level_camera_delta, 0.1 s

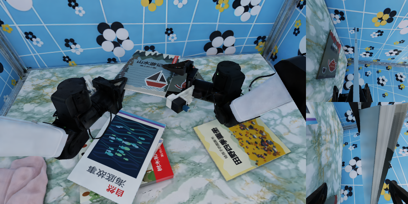R 29 401 435, -91 2 42, 6 -98 18, 93. L -101 380 413, 48 11 87, 4 -99 11, 6. Camera 542, -2 76 65, 100 3 0

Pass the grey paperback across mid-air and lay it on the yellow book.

R500502505499501500499 L500500500500500500494
